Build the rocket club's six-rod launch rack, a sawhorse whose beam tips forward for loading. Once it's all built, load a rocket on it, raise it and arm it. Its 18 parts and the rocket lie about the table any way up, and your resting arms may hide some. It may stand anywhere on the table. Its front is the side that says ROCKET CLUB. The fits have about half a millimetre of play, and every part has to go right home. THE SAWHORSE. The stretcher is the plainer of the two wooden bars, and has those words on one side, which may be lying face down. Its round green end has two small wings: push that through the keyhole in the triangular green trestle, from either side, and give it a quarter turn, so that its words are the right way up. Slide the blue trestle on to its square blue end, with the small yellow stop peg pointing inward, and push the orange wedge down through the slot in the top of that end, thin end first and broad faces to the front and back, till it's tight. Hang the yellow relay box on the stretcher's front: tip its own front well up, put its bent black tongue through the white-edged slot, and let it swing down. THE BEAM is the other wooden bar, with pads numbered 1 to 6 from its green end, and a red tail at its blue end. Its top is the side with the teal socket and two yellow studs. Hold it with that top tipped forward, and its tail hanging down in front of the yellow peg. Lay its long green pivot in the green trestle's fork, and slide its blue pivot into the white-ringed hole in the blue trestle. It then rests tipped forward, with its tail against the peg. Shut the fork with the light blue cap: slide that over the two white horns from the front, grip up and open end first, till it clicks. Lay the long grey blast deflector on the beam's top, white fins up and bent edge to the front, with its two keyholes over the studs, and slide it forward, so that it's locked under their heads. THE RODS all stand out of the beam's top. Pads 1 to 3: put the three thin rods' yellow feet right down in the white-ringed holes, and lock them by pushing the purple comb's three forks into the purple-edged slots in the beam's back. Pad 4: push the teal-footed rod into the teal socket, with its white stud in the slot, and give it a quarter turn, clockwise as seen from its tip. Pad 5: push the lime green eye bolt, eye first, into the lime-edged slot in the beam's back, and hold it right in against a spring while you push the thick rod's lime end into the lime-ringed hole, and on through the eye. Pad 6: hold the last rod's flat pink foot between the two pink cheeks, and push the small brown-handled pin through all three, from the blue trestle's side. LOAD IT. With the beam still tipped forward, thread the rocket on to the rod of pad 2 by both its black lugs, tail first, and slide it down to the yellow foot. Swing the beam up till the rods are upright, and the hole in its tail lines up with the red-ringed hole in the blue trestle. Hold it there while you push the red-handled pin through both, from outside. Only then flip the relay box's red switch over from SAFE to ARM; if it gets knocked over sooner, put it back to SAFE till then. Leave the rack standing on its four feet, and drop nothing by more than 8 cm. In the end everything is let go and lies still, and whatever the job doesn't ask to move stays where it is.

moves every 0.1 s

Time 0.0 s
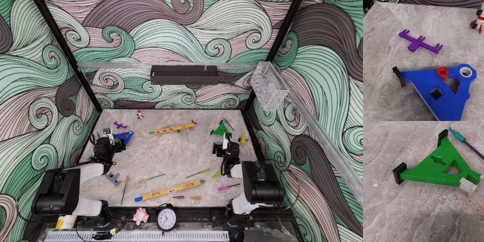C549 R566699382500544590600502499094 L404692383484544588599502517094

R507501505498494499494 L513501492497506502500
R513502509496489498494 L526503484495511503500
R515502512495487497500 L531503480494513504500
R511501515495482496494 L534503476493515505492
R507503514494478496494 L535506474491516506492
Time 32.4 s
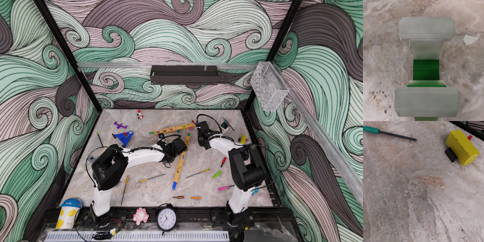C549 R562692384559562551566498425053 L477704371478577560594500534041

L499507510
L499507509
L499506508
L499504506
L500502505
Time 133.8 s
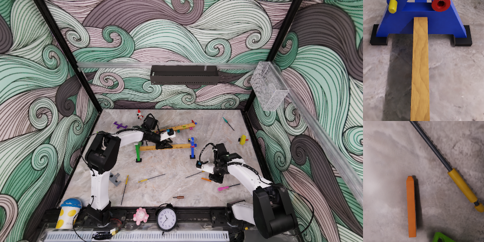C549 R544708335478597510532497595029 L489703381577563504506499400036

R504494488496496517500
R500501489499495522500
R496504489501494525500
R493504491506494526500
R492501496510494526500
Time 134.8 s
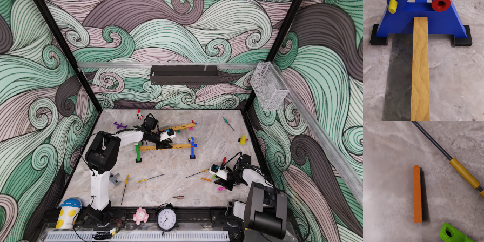C549 R549711332441578521533500594029 L489703381577563504506499400036

R491495500503497506500
R493497499501498505500
R494497498501498504500
R495498497500499503500
R496499497
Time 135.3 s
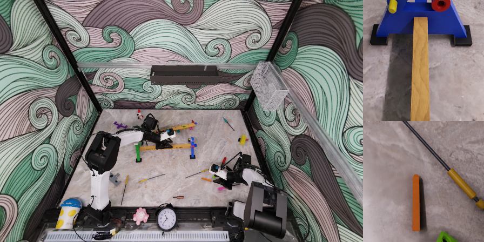C549 R548710333438575522531497595029 L489703381577563504506499400036

R497500497
R499500498
hold
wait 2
R502494506501505501500 L509494489500502500500
R505488514502510502500 L517488478500504500500
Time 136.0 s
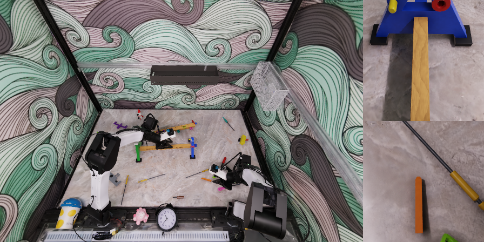C549 R547709333437574523532498595029 L489703380577564504505499400036

R507484520503514503500 L524482469500506499500
R506487518503511503500 L519482473500505499500
R508485522503513503500 L518478471500505499500
R510481527505515503500 L517476470500505499500
R512478531506517503500 L518477466500506499500
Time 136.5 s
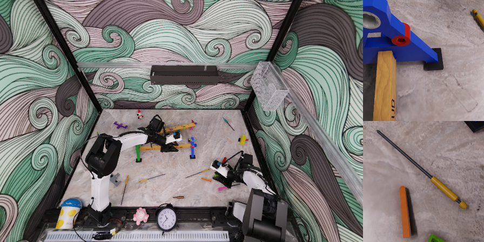C549 R548706336438572532545499589029 L499699371578563498497500400036

R513475534508518503500 L522480461500507499500
R513474536507519503500 L524484458499508499500
R512475534507518503500 L520489462499507499500
R513473536508519503500 L520495463499506499500
R514473537508520503500 L521499464499506498500
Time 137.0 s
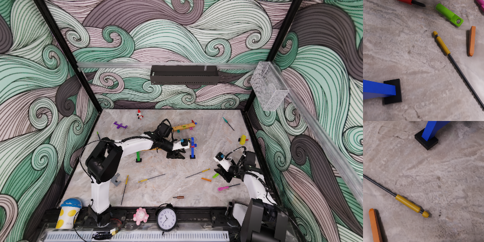C549 R551699344443567548562498578029 L509696357577563488486498401036

R514474535508518502500 L521499468500506497500
R516474536508519501500 L523502469501506497500
R517473537508519500500 L523508470502506496500
R518471538509520500500 L523513470501506497500
R518470539509520500500 L523519469500506497495
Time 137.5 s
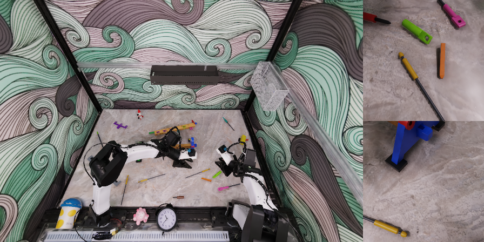C549 R553694352449562560576500565029 L518699344577561480476499403035

R519469539510521500500 L524523470500506498495
R519468539510521500500 L522527470499506498500
R521463543511524500500 L515519479500504499500
R523459547513527501500 L507511489
R525455550514529501500 L501503498
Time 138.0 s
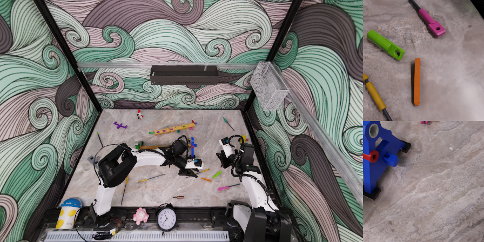C549 R555688360460559570587501549029 L525705335576560474469499405032

R527455551514531502500 L499502499
R527456549513530502500 L498503499
R526457545513528502500 L498503499
R524460539513525501500 L498503499
R521466530512520500500
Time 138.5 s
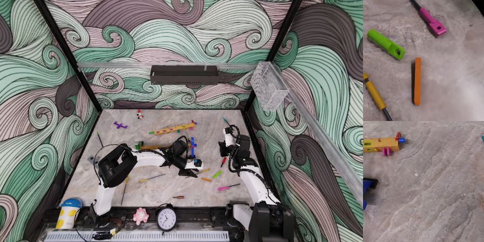C549 R560679372480554582597502522029 L525706335576560475469500405032

R519468527512517500500
R518468526511516500500
R516468526512514500500
R515467525512513499500
R514469523512512499500
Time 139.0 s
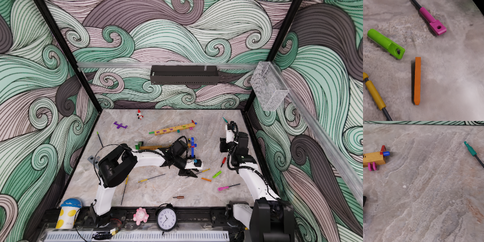C549 R562677376489552584599504511029 L525706335577559475469500405032

R513469522511512499500
R513469522511512499500
R513469521511511499500
R513471519511509499500
R512473516511508499500
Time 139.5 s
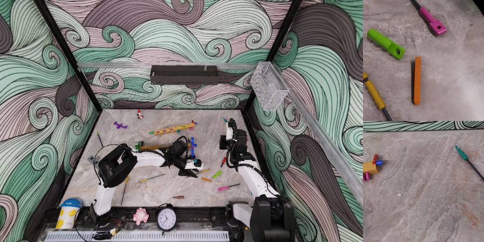C549 R563675379494551586600504505029 L525706335577559475469500405032

R510474515510506498500
R510475515510506498500
R509475515510505498500
R509475514510505498500
R508477513509505498500
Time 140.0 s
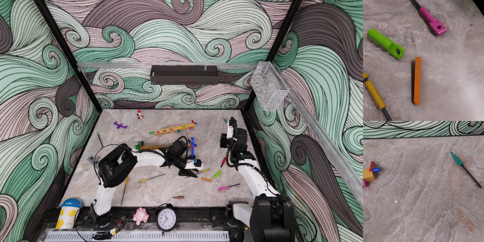C549 R564672380497548588600503502029 L525706335576559475469500405032

R506483509507503499500
R503491505504502499500
R501497502
hold
hold
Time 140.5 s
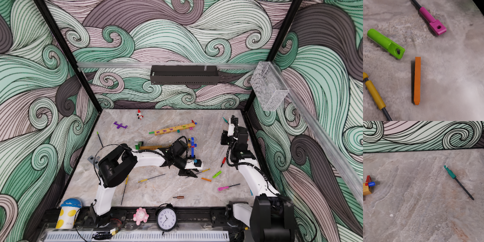C549 R566668382500543590600502499029 L525706335576559475469500405032

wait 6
L511507499
L520514499
L521514500
L524517499
L522515499
L523512500501499497500
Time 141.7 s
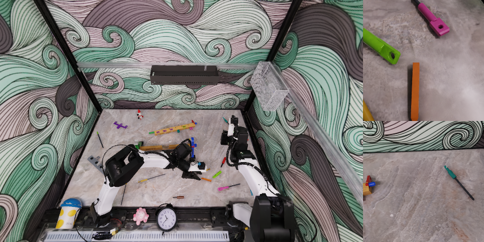C549 R566668382500543590600502499029 L530712334576560474469498405032

L518509501501499497500
L516508501
L516506502
L516507502
L516508501
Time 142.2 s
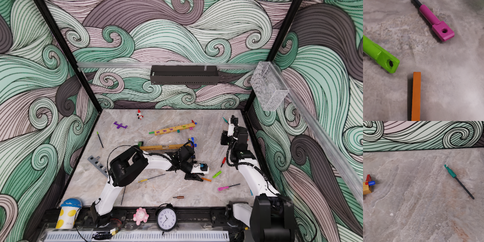C549 R566669382500544590600502499029 L533714333576559475470499405032

L515508501
L515508500
L514507501
L512506501
L510504502
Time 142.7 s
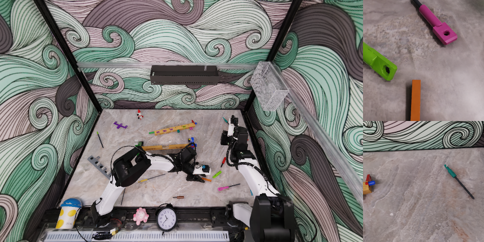C549 R566669382500544590600502499029 L536716332576559475470499405032

L509503502
L509503502
L508503502
L506503501
L503502501
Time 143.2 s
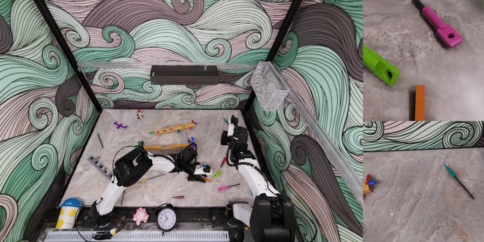C549 R566669382500544590600502499029 L537717332577559475470500405032

L502500501
hold
hold
hold
L500501500500500501468
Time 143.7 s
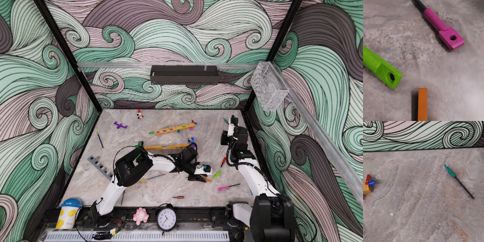C549 R566669382500544590600502499029 L538717333577559476470500405022

L500501500500500501468
L499501499500500501488
L498502498500500501495
L498502498499500501495
L498502498499500501495
L498502499
L498502499
L498502499
L498501499
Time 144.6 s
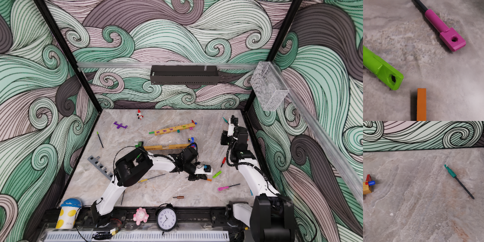C549 R566669382500544590600502499029 L538717333577559476470500405006

L498501499
hold
R495501497501492501500 L499486499
R491501495502485502500 L498472499
R486502492502479502500 L494462508498498495495
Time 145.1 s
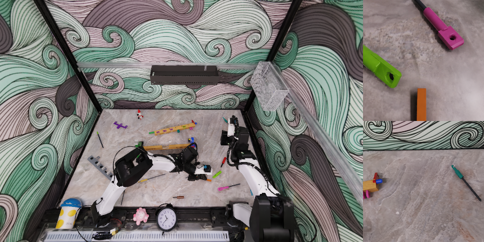C549 R564668382493544590600504506029 L538716332576560475470499405006

R483503490502476502500 L491452519497497490495
R483504491502479502500 L494454519499497488495
R482505490502478502500 L491453526498496484495
R481507489501477502500 L489453529497495481495
R484508489501480502500 L492456523498497482495
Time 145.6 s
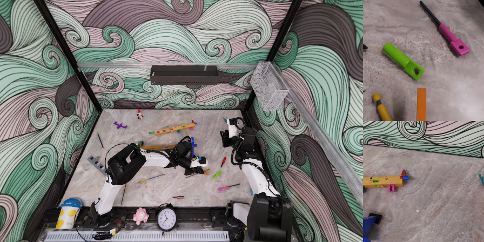C549 R560667381470540587595505530029 L533708340583551477477495403006

R482510489500479502500 L493451527498496479495
R481511488500478503500 L493445528499496477495
R484511489499481502500 L494448523500497479495
R484509488499480503500 L492445527500496478495
R483507488500478503500 L491442529500496476495
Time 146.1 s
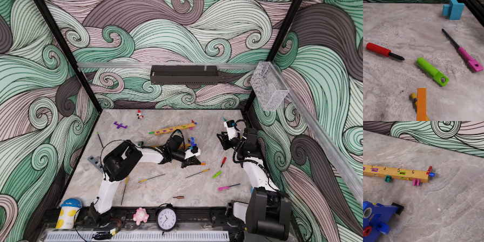C549 R555670378451539578586507550029 L529700350592535482484491402006

R486504490500481503500 L492447524501497479495
R484503489501479503500 L489445527501496478495
R483503487501477503500 L488444528501496477495
R486503489500480503500 L489451522501497480495
R485504487500479503500 L487452525501496480495
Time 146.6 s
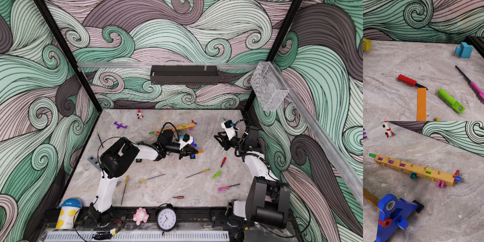C549 R551670378435537567573507567029 L525688360598515488489490401006

R484504485500479504500 L486458525499496481495
R486504486499481504500 L487465522499496483495
R484505484499479505500 L490477515500497488495
R482505482499476505500 L495482508502499492495
R481505481499473506500 L497485503503500494495
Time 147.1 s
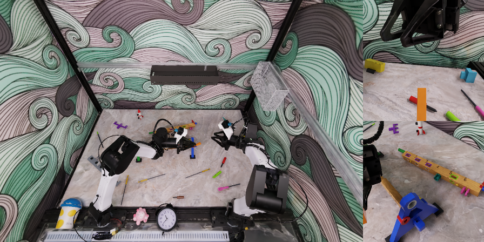C549 R546670376420535548553506585029 L522679366600500492492487401006

R480506478499472506500 L498489502503500496495
R480505476498473507500 L498491503503499496495
R479504473497475508500 L498492503504499497495
R481502473496479508500 L498494503503499498495
R486500475496486508500 L498497503
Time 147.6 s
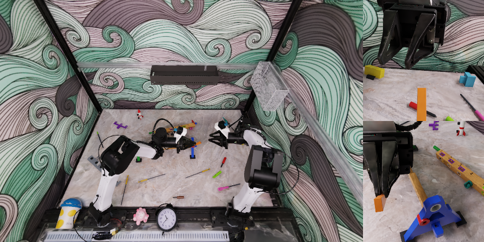C549 R541673374409534523526503597029 L522677366600497492492489401006

R488498477496488508500 L499498503
R488496480495488508500 L499499502
R487497484495486508500
R487498484494487507500
R490497483493492507500
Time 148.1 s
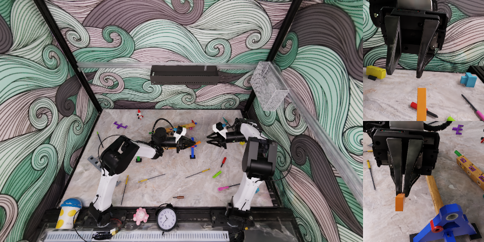C549 R538674373406533509510501599029 L521677367600497492492489401006

R494495484492496506500
R496494487492499506500
R497495490492500505500
R497497492491501505500
R498497492491501505500
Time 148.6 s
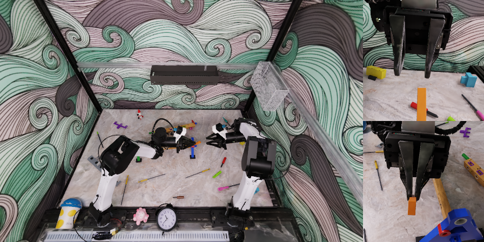C549 R537673370405531505506501600029 L521677367600497492492490401006

R498497493492501505500
R498498495493501504500
R499499496495501503500
R500500498497501501500
R500501498
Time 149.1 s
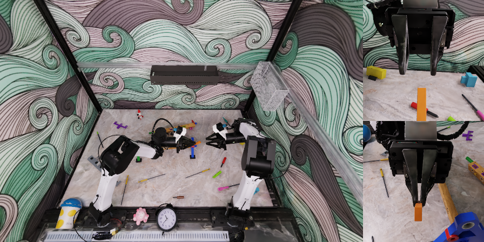C549 R536672369404528504506507600029 L521677367600497492492490401006

R501502499
hold
hold
hold
R493503499
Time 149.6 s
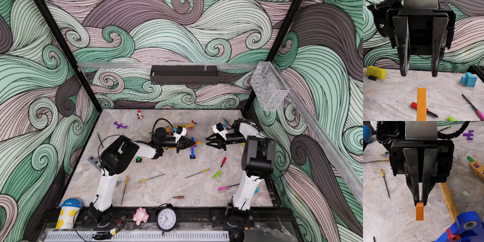C549 R536672369404528504506508599029 L521677367600497492492490401006

R486506498
R482505498
R484498501505500500500
R488494505506500500500
R490494506506501500500
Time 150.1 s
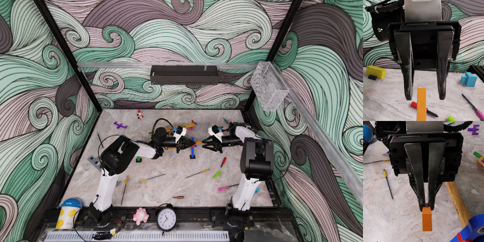C549 R531677367404528503507513599029 L521677367600497492492490401006

R489495505505500500500
R488494503506500500500
R489493505506500500500
R489493504506500500500
R492493505506500501500
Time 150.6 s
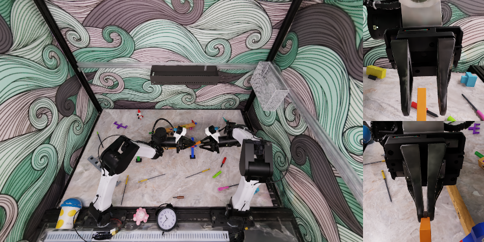C549 R527678367404529503507514599029 L521677367600497492492489401006

R494492504506500501500
R497491504507500501500
R497491503507500500500
R497490502507499500500
R497490501506499500500
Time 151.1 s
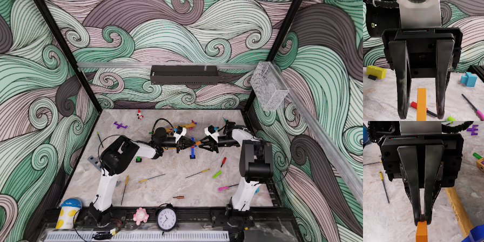C549 R527678368404528504508513599029 L521677367600497492492490401006

R498491501505499500500
R499494502504500500500
R499497502
R500498502
hold
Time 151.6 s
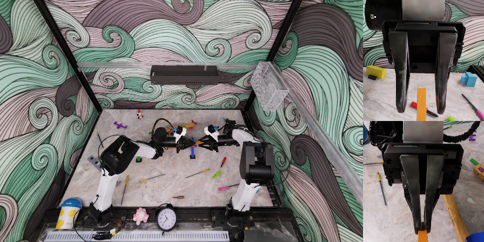C549 R526676368404528505507507599029 L521677367600497492492490401006

hold
R500501500499500500470
R500501500499500500470
R500501500499500500488
R500501501500500500494
